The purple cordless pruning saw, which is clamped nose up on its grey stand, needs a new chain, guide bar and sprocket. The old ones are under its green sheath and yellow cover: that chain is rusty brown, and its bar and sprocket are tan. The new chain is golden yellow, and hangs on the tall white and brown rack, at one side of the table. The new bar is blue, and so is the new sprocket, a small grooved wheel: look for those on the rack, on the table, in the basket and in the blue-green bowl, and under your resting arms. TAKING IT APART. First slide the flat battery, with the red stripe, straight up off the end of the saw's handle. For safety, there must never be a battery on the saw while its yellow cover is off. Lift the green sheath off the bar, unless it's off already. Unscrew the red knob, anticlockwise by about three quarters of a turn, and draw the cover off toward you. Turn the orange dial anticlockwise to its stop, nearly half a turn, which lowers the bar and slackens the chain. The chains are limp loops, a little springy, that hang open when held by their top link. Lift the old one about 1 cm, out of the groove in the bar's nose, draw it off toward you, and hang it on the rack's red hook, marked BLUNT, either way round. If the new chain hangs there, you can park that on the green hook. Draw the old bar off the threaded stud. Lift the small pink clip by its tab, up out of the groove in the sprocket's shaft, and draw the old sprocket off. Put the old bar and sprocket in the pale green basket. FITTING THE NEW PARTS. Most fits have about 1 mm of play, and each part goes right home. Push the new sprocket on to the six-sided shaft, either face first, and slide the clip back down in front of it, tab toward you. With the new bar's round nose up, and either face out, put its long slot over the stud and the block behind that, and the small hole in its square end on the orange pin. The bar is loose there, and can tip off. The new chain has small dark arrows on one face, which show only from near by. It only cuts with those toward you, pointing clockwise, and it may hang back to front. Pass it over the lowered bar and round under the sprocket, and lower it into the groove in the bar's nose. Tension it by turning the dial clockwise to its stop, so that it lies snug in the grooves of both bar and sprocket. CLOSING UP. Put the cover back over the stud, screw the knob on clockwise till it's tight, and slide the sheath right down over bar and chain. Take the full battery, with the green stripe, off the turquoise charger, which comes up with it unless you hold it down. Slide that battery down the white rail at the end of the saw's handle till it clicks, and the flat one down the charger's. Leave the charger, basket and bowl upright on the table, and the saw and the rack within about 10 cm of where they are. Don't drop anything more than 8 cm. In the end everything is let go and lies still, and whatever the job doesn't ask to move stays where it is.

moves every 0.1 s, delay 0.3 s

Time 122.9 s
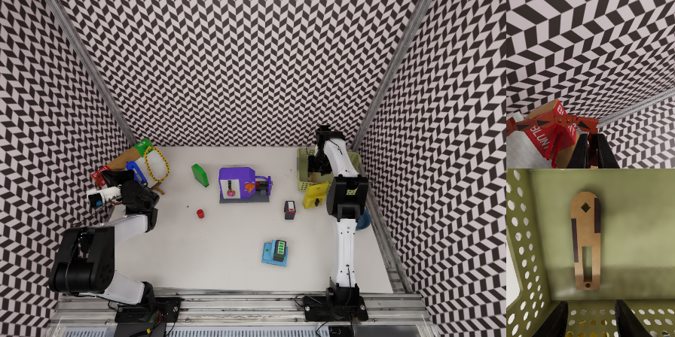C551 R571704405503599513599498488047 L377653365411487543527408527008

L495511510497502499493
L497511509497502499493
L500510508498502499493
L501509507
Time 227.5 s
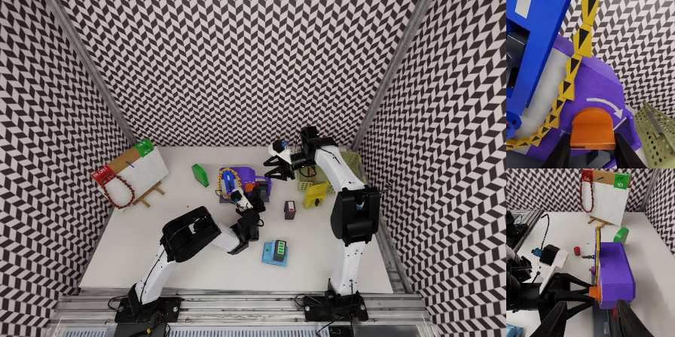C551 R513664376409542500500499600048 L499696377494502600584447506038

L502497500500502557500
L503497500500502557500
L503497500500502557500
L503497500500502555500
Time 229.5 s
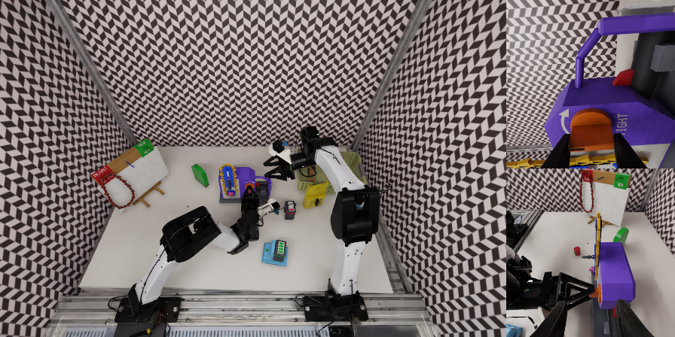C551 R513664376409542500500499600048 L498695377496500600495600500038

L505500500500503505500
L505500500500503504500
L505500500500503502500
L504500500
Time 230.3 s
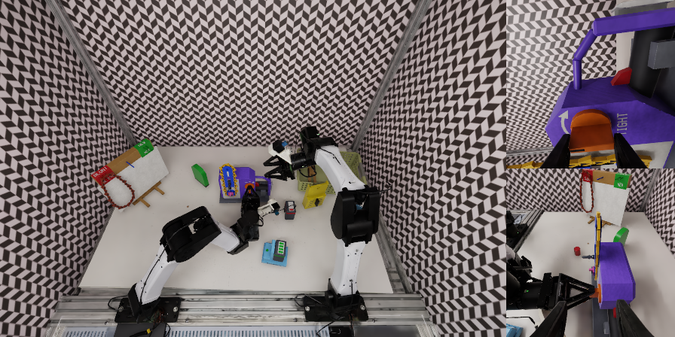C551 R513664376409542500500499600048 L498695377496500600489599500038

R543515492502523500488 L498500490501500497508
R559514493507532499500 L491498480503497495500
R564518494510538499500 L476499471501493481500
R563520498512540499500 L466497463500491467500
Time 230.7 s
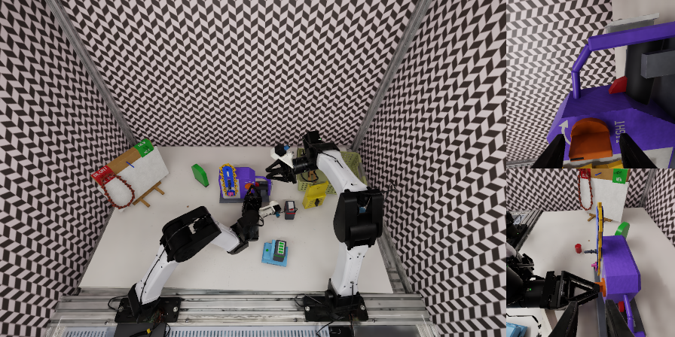C551 R516668374409542504506504600027 L501696377502501600486599500049

R559526500512541500500 L454497463497487454494
R559529500511542500500 L447488469496483443494
R560530499511543501500 L445482476495479437500
R561527499512543501500 L444484478492477436500
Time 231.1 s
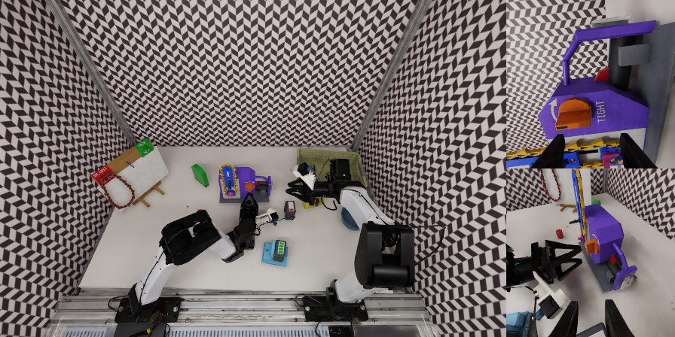C551 R535678365417543536541503591027 L497701369504504600494600496049

R562526500512544501500 L443492481488474439500
R562525500512544501500 L440501482484472443500
R555519509512540500500 L435507484479468447500
R549514517512536499500 L431510484475466449500
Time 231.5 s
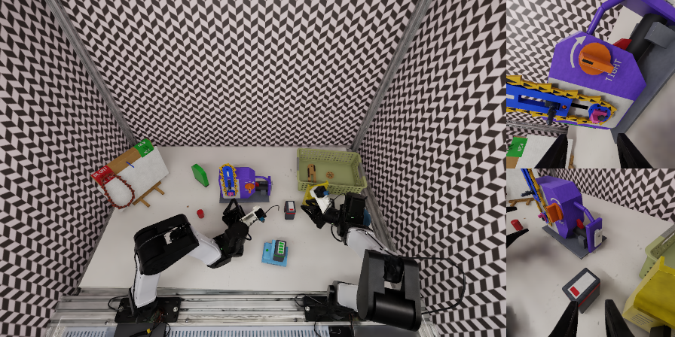C551 R552695358438542567574504567027 L485696362496513599546589491045

R536498521512525498500 L431510487472463451500
R526484518514517497500 L435506488470461453500
R517474515514510496500 L441506488469460457500
R511481509510506497500 L447508486468460463500
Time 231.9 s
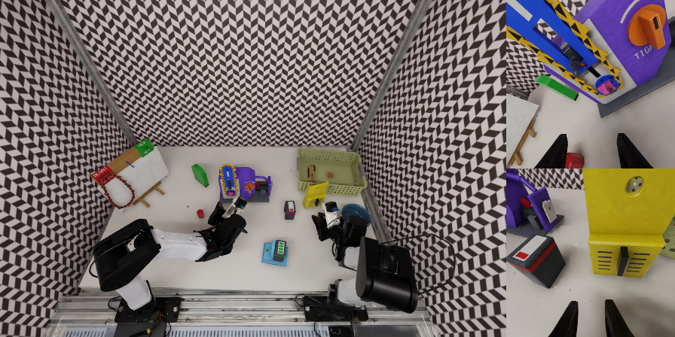C551 R565710356465543583593507536027 L472695359487536592582556490045

R507490505506505498500 L454511486468460469500
R506492504505504498500 L460509486468460472500
R505494503504503498500 L466508488469458475500
R504497501502502499500 L470511488469457478500
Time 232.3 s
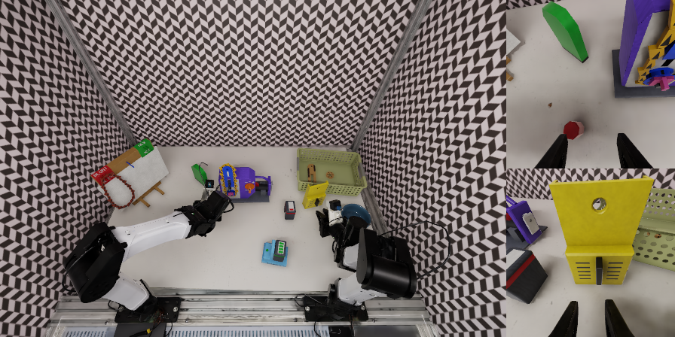C551 R568706359472536589596502529027 L457695361481569570598515512045

L475512488471454481500
L478510487473452484500
L484508487477450486500
L487507488479448488500
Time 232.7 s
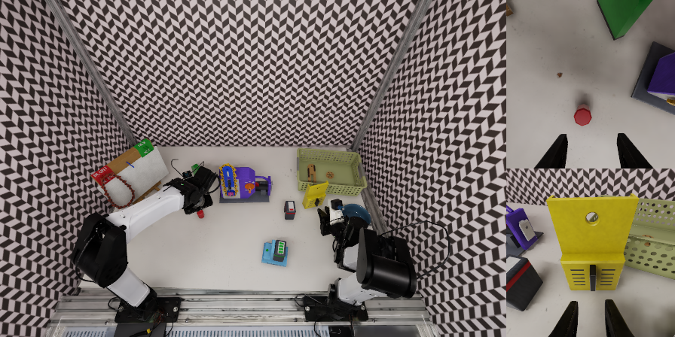C551 R570704360475533591596500526027 L449695363484589542590496543045

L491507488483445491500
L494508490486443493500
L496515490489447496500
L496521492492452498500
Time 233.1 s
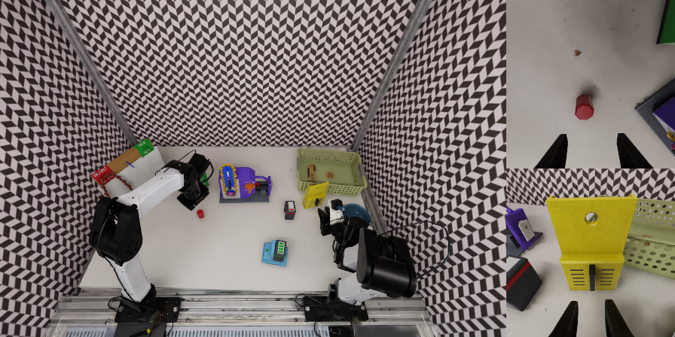C551 R570704360476533591597500526027 L446698364493599511556494583045

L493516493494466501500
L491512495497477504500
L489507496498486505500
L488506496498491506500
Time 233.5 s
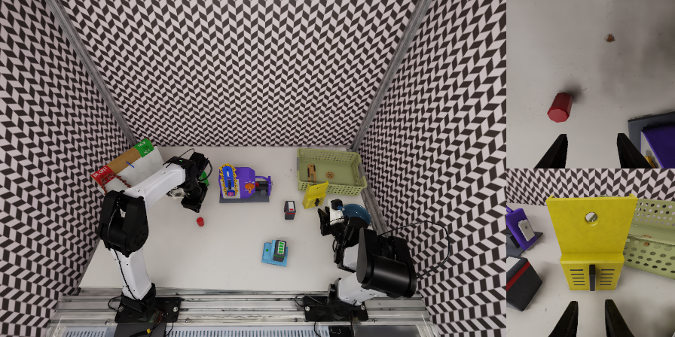C551 R570704360476533591597500526027 L448702363502600499514501599045

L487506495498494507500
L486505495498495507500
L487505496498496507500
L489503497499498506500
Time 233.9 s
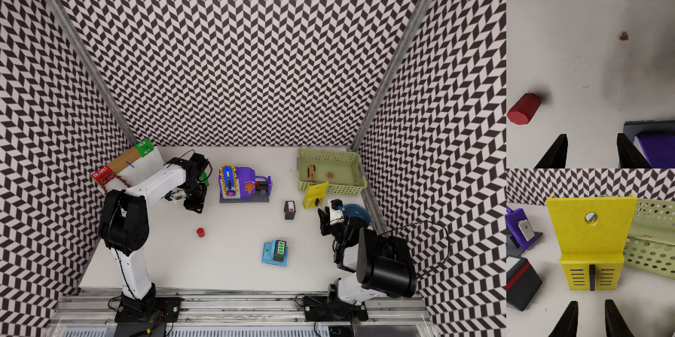C551 R570704360476533591597500526027 L449703363505600498503502600045

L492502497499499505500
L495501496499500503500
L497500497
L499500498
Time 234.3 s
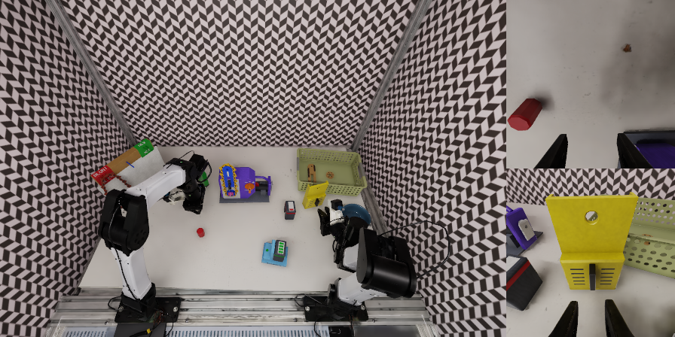C551 R570704360476533591597500526027 L447704363501600498498502600045

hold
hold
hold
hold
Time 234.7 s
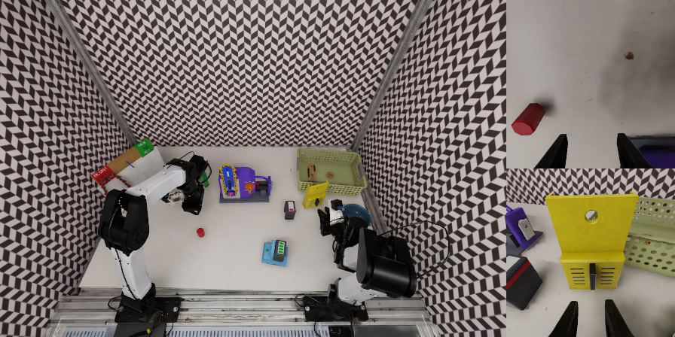C551 R570705360475533591597500526027 L446704362498600497498503600045

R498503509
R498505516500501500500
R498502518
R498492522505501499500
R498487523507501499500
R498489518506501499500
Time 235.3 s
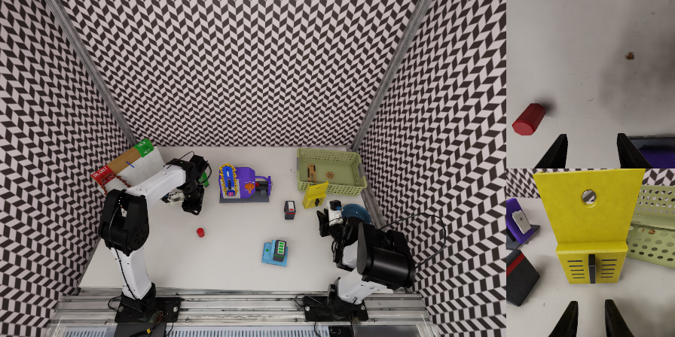C551 R570709361476538589597502525027 L446704362498600497498503600045

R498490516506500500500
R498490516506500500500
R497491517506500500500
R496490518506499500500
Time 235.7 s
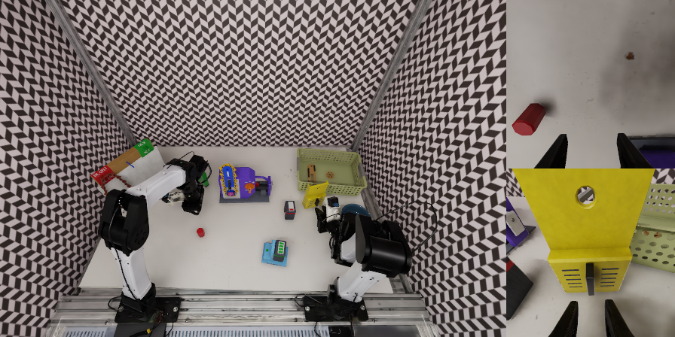C551 R569710365477537590597502524027 L446704362498600497498503600045

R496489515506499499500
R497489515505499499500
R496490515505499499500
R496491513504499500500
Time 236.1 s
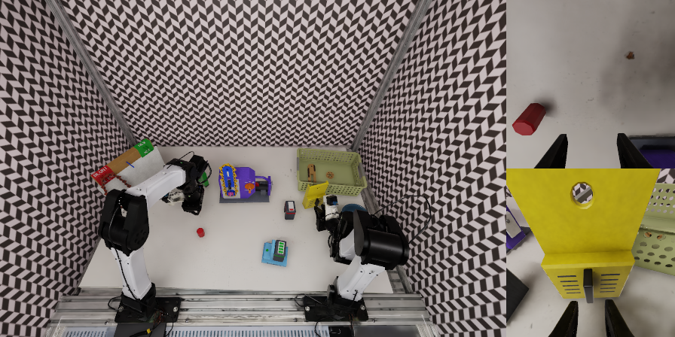C551 R569711367477537590597502524027 L446704362499600497498503600045

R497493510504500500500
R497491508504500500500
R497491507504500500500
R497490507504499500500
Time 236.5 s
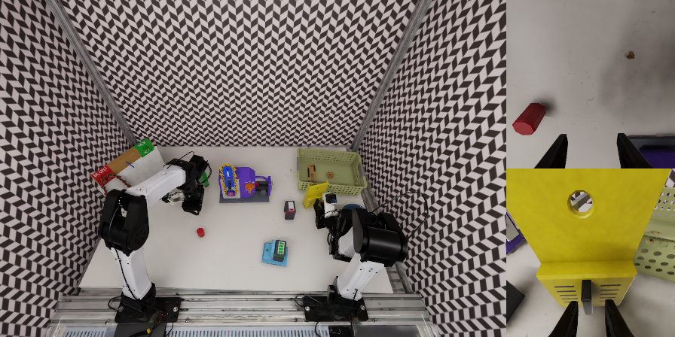C551 R568711369477536590597501524027 L446704362499600497498503600045

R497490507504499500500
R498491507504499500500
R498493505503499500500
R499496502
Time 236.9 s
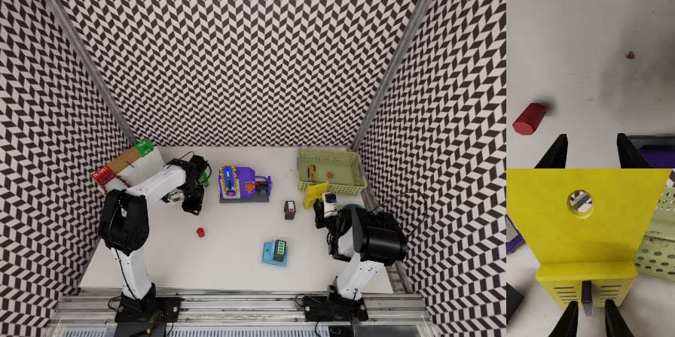C551 R568710370477536591597501524027 L446704362499600497498503600045

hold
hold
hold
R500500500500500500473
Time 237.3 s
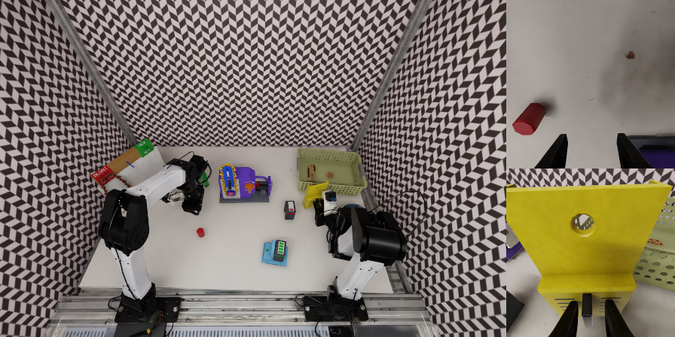C551 R568708371477533592597500524027 L446704362499600497498503600045

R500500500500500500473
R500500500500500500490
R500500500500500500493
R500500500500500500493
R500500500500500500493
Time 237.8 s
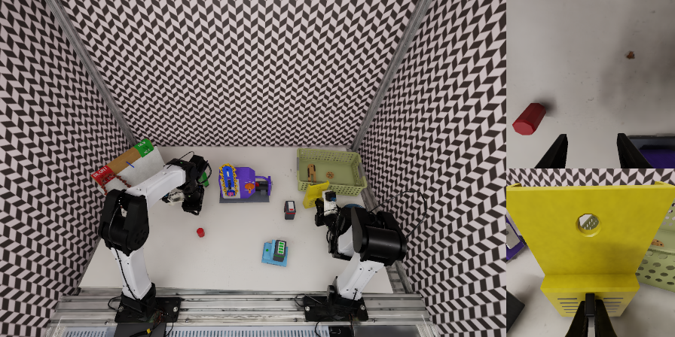C551 R568708371477533592597500524008 L446704362499600497498503600045

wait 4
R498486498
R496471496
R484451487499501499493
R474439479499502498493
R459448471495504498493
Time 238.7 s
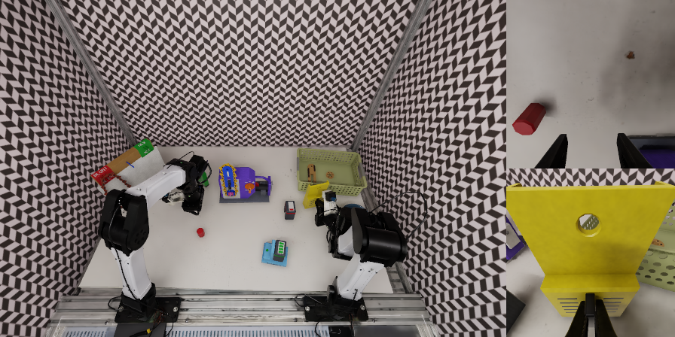C551 R567707371477533591597500524008 L446704362499600497498503600045

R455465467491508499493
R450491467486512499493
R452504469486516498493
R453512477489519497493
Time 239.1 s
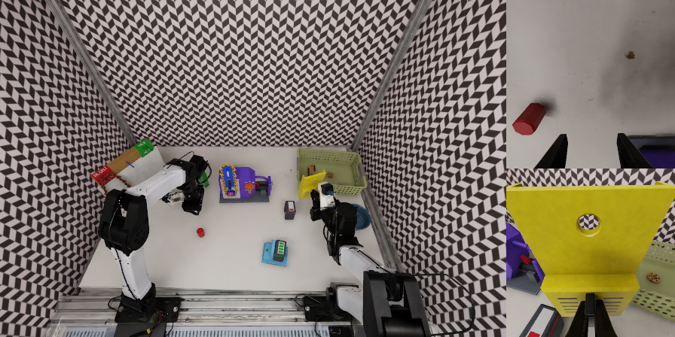C551 R554682365473524593596496528008 L446704362499600497498503600045

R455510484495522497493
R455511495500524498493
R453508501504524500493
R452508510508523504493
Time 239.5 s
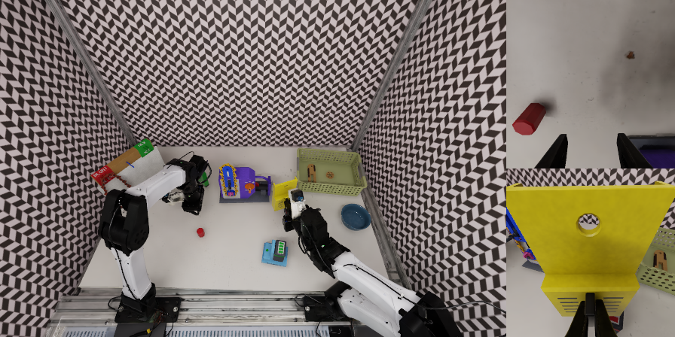C551 R528682353472536589595497531008 L446704362499600497498503600045

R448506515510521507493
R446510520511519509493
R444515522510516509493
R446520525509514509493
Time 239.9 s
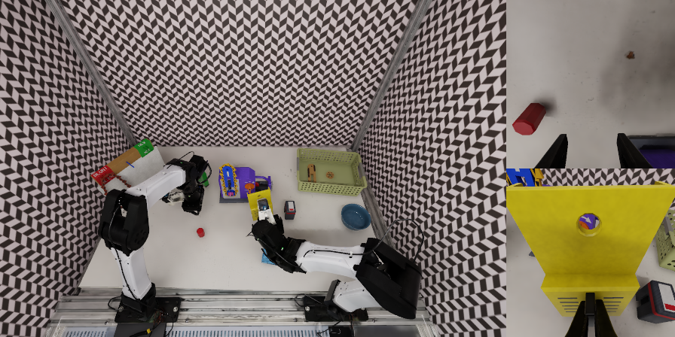C551 R507693350486542590597490520008 L446704362499600497498503600045

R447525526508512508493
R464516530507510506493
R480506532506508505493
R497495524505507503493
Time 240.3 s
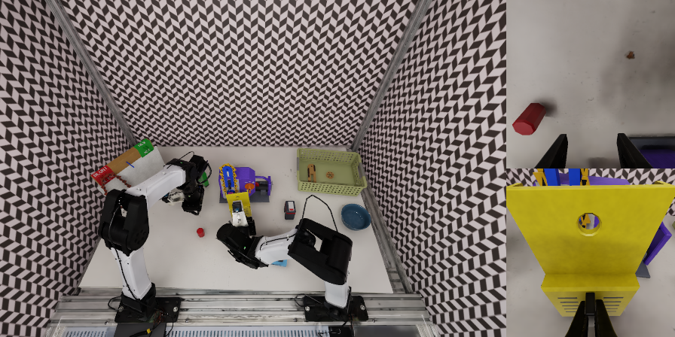C551 R486703356494537593599492509008 L446704362499600497498503600045

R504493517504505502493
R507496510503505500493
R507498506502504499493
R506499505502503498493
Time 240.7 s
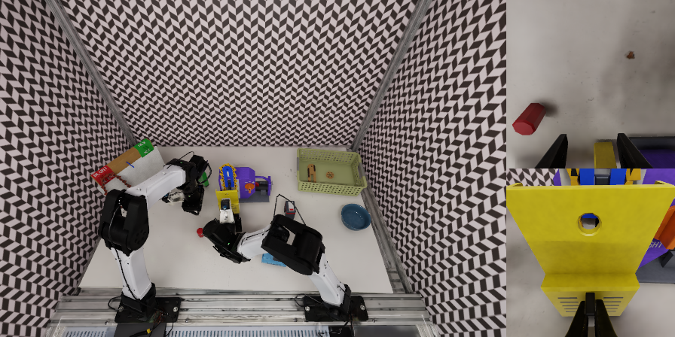C551 R476707363496533594600498505008 L446704362499600497498503600045

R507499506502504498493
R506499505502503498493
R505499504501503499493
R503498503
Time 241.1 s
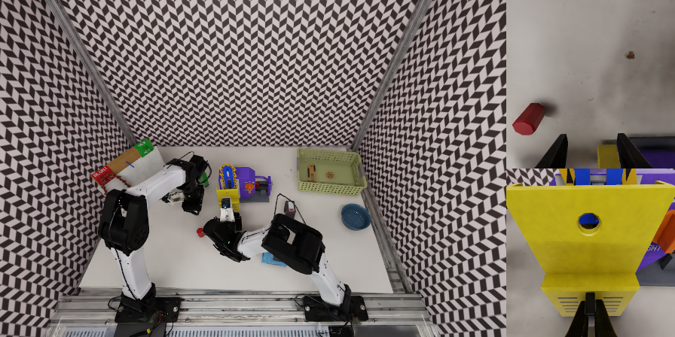C551 R477706364497533594600499504008 L446704362499600497498503600045

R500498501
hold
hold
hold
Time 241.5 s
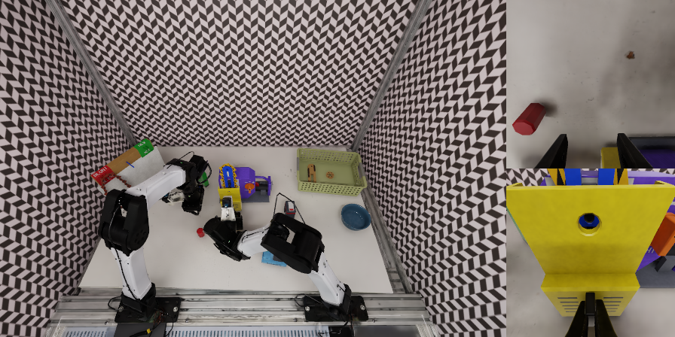C551 R478706365499531595600497501008 L446704362499600497498503600045

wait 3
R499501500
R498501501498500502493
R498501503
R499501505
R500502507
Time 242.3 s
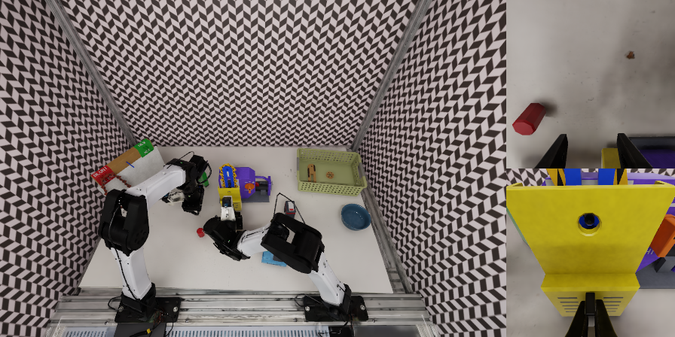C551 R478706365500531595600497501008 L446704362499600497498503600044

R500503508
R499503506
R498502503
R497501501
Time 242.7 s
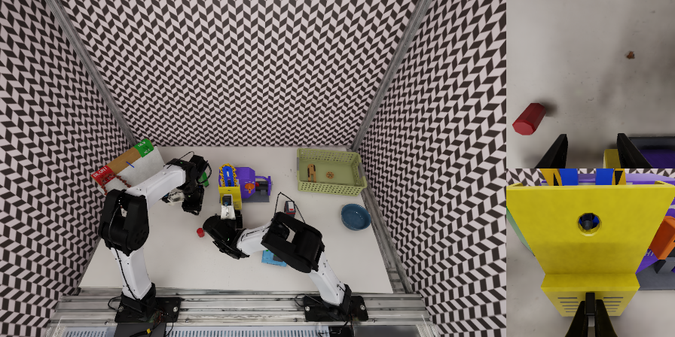C551 R478706366501532595600498500008 L446704362499600497498503600044

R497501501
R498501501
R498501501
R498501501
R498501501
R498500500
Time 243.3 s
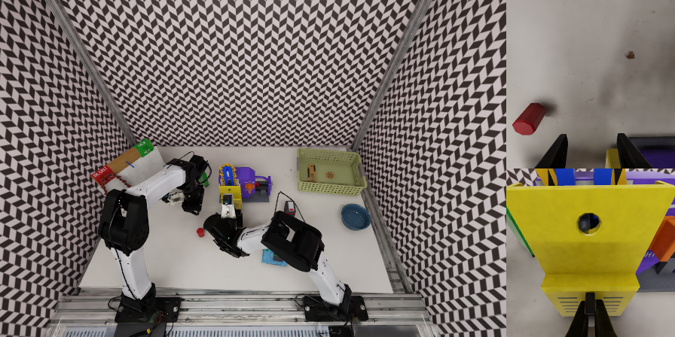C551 R478706367501532595600498500008 L446704362499600497498503600044

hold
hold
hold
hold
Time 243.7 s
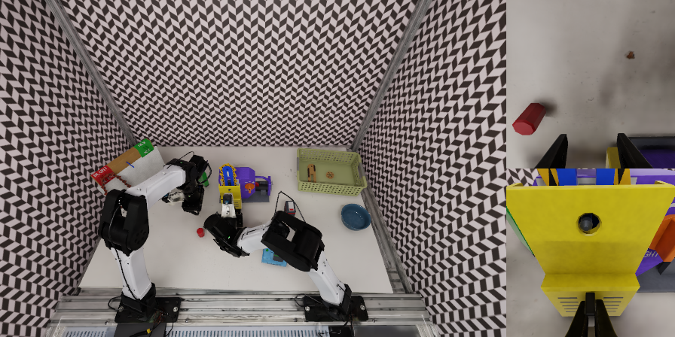C551 R478706367500533594600499501008 L446704362499600497498503600044

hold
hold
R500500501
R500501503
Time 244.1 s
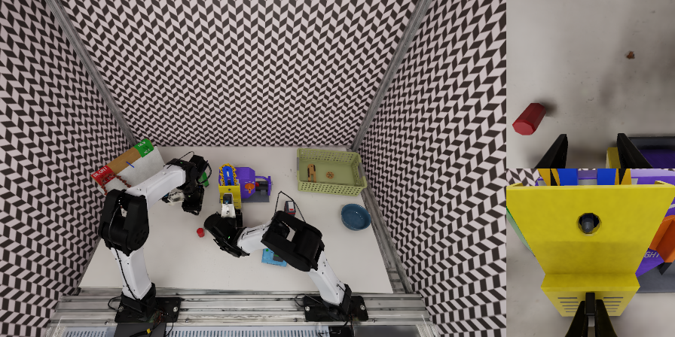C551 R478706368499533594600500501008 L446704362499600497498503600044

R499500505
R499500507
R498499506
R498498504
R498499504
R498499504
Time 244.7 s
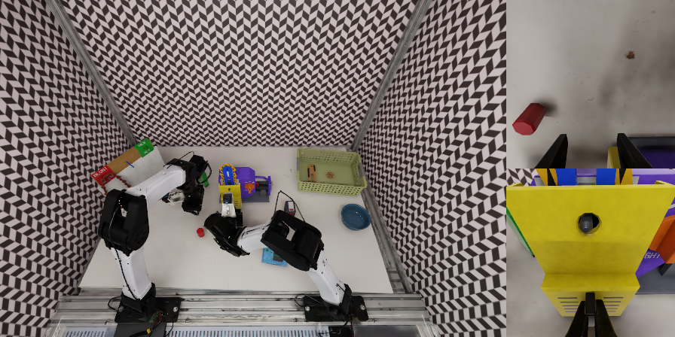C551 R478707368500533594600499501008 L446704362499600497498503600044

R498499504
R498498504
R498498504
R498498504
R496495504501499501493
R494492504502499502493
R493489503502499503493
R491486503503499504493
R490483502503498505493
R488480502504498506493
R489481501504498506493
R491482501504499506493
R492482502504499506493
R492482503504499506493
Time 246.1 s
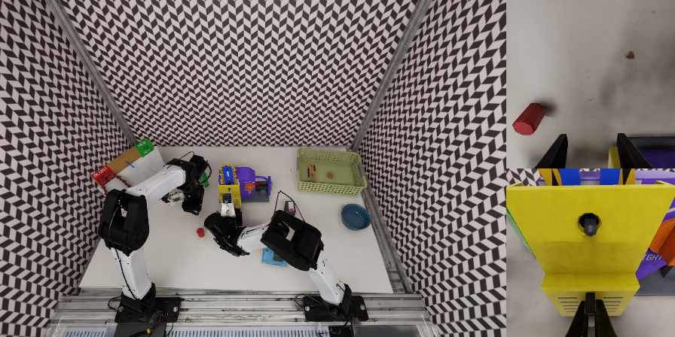C551 R477706368499532595600499501008 L446704362499600497498503600044

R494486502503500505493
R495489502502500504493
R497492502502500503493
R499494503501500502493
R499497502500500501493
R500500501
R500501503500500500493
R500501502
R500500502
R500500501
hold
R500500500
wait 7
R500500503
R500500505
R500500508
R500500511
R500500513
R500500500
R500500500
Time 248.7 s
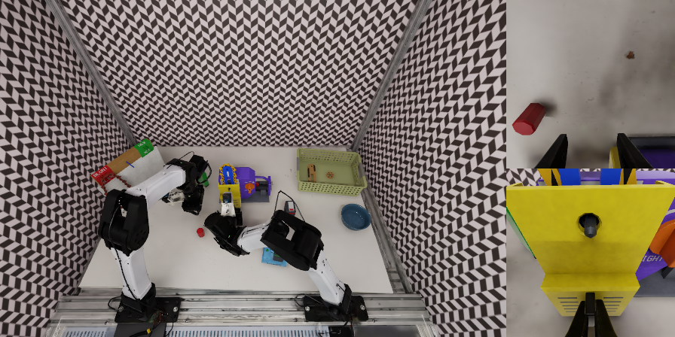C551 R477706369499532595600499502008 L446704362499600497498503600044

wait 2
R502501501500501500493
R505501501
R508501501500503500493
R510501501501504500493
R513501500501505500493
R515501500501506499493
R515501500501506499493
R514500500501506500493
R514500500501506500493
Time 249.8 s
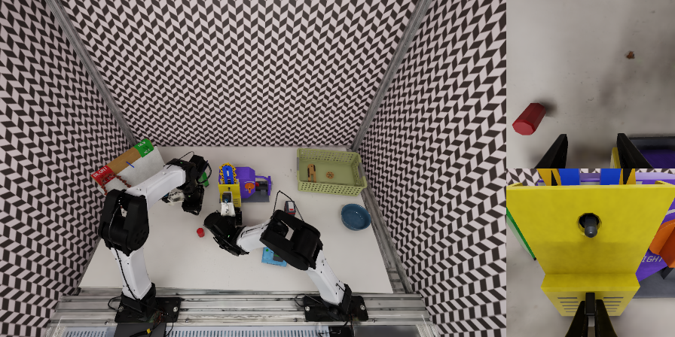C551 R477706369500532595600499501008 L446704362499600497498503600044

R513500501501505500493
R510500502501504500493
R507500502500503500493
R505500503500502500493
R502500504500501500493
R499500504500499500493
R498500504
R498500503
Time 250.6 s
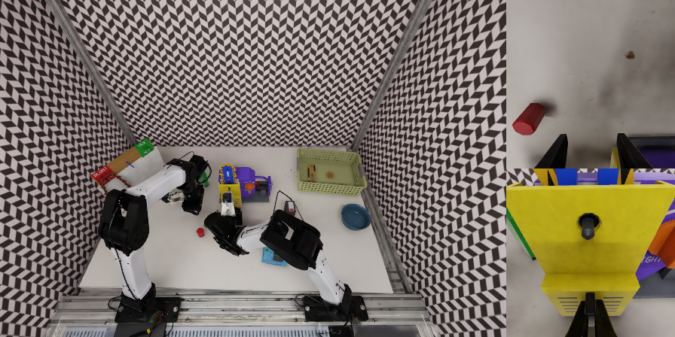C551 R478706370500532595600499500008 L446704362499600497498503600044

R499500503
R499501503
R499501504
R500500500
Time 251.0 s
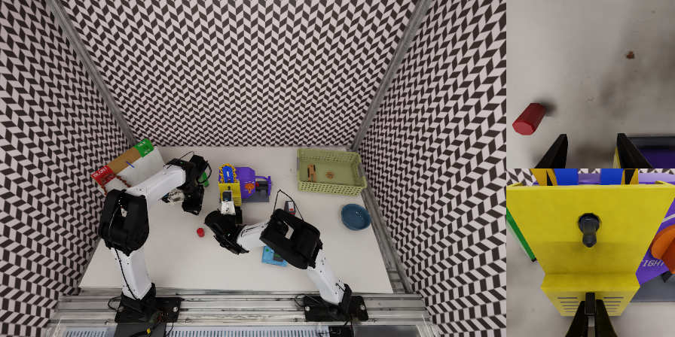C551 R478706371500532595600499501008 L446704362499600497498503600044

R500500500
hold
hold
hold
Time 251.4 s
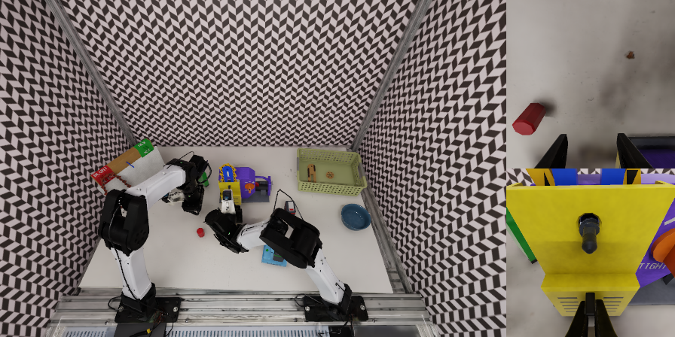C551 R477706372500531595600499501008 L446704362499600497498503600044

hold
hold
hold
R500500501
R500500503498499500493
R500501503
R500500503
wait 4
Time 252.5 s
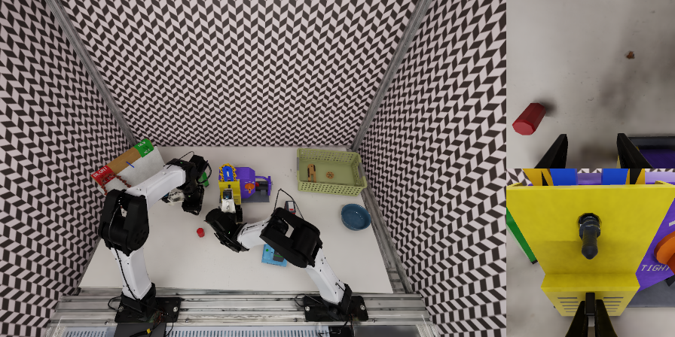C551 R477706373499532595600500502008 L446704362499600497498503600044

hold
hold
hold
hold
hold
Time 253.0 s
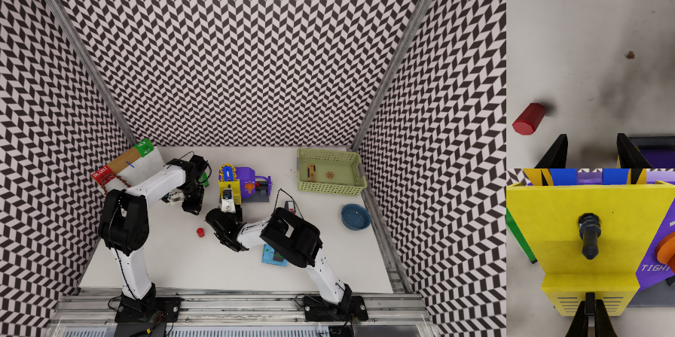C551 R477706373499533595600499501008 L446704362499600497498503600044

hold
R501500499500500500517 L502499493500507500500
R501500499500500500517 L503498486500514500500
R501496489499500500514 L506496473500528500500
R501493478 L508495465500538500500
R510483471499494498500 L512494460500546500500
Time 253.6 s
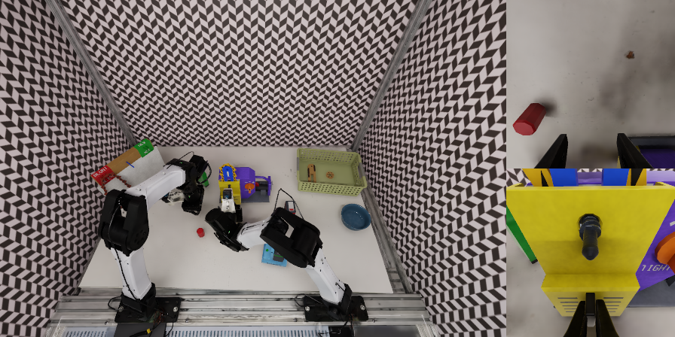C551 R477706373499533595600499501016 L446704362499600497500503600044

R518474465499489495500 L513494460500550500500
R531464472497478491500 L510504466500545501500
R536456484496469489500 L508514471500540501500
R537454494494462488500 L505515483500527501500
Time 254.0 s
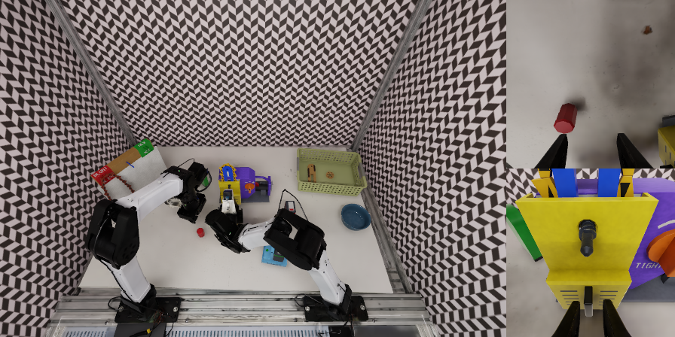C551 R479703369497534594600499504023 L447702351498600497533503594044

R537458500493459486500 L503510494500516501500
R528470498491454484500 L503503502502509500500
R522485492488450482500 L503502503502505500500
R515495492485447483500 L502502501501504500500
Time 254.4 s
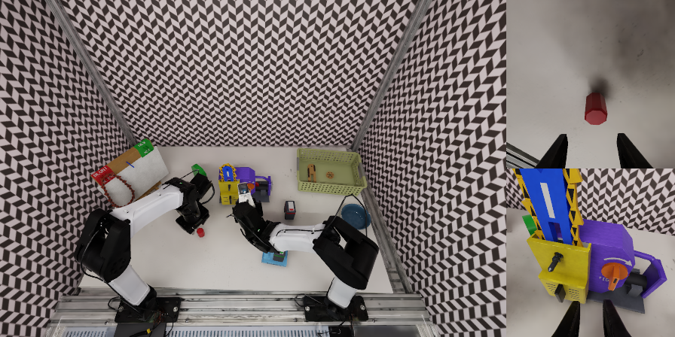C551 R494685366477536590596494527023 L449704341497600497563504578044

R509492494484446487500 L501502500
R503490494485445492500 L501502499
R499495494484444496500 L500502499
R496508491484444500500
